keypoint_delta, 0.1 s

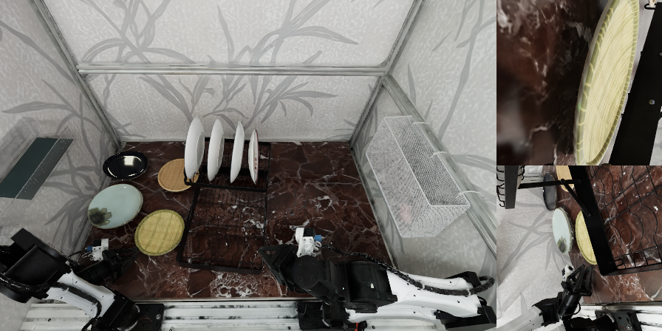R 52 633 219, -68 49 55, 37 87 -32, 28. L -383 852 295, 60 44 66, 26 -90 36, 26. Camera 887, 1 78 63, 100 -1 0

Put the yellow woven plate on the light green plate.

R500500500498497501502504499 L505514509494495507489504506
